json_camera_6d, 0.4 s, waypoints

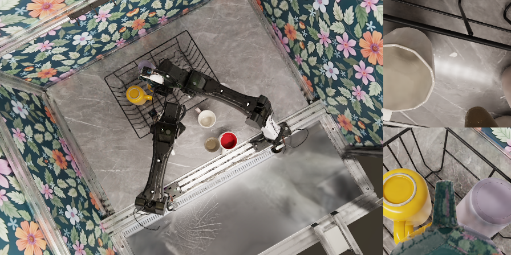R -151 -199 1010, -70 -15 70, 23 -97 2, 79. L -75 15 1025, 4 1 100, 70 -71 -2, 41. Camera 1216, 0 -5 -100
{"right": {"position": [-0.151, -0.199, 1.010], "rotation": [-0.677, -0.169, -0.716, 0.226, -0.974, 0.017], "gripper": 0.079}, "left": {"position": [-0.075, 0.015, 1.025], "rotation": [-0.713, -0.700, 0.040, 0.699, -0.714, -0.022], "gripper": 0.041}}

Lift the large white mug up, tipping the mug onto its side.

{"right": {"position": [-0.150, -0.199, 1.009], "rotation": [-0.674, -0.183, -0.716, 0.236, -0.971, 0.025], "gripper": 0.038}, "left": {"position": [-0.081, 0.026, 1.025], "rotation": [-0.697, -0.715, 0.047, 0.717, -0.696, 0.046], "gripper": 0.041}}
